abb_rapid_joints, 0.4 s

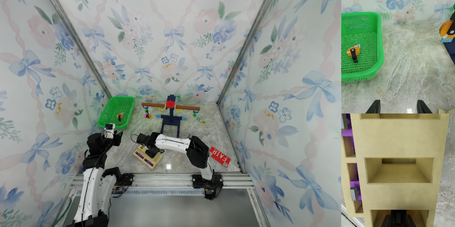R joints 68 112 91 -60 2 11, 161 67 94, 8 11 -99, 83 -56 0, 16. L joints 13 30 32 -29 20 10, 250 300 224, 89 -15 -42, -17 -99 0, 41. Camera -121 -56 898, 63 0 -78, 0 -100 0
T_ROB_R: MoveAbsJ [67.7,112.3,90.9,-60.3,2.3,11.2], vmax, fine, tool0;
T_ROB_R: g_MoveTo 15.9;
T_ROB_L: MoveAbsJ [13.1,29.7,32.2,-28.8,20.4,9.9], vmax, fine, tool0;
T_ROB_L: g_MoveTo 40.7;

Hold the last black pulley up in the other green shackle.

T_ROB_R: MoveAbsJ [67.6,111.4,95.1,-65.8,2.1,11.6], vmax, fine, tool0;
T_ROB_R: g_MoveTo 0.2;
T_ROB_L: g_MoveTo 41.9;
